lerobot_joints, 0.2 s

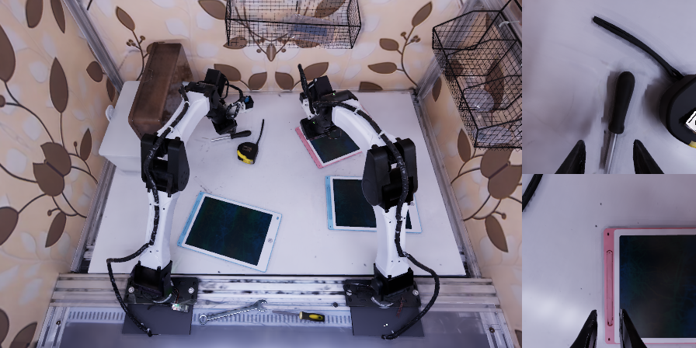R joints 19 127 110 -52 -2 -3, 487 -133 89, 33 15 -93, 39 -92 -1, 18. L joints -15 141 129 -60 10 51, 532 142 70, 25 -25 -93, -90 -40 -14, 40. Camera -131 5 917, 49 3 -87, 2 -100 -2
{"right_j1.pos": 18.9, "right_j2.pos": 127.3, "right_j3.pos": 110.0, "right_j4.pos": -52.5, "right_j5.pos": -1.6, "right_j6.pos": -2.9, "right_grip.pos": 19, "left_j1.pos": -14.7, "left_j2.pos": 141.0, "left_j3.pos": 129.1, "left_j4.pos": -60.2, "left_j5.pos": 10.0, "left_j6.pos": 50.8, "left_grip.pos": 44}

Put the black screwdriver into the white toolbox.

{"right_j1.pos": 18.9, "right_j2.pos": 127.3, "right_j3.pos": 110.0, "right_j4.pos": -52.5, "right_j5.pos": -1.6, "right_j6.pos": -2.9, "right_grip.pos": 18, "left_j1.pos": -14.5, "left_j2.pos": 142.4, "left_j3.pos": 130.6, "left_j4.pos": -61.9, "left_j5.pos": 12.2, "left_j6.pos": 51.2, "left_grip.pos": 45}
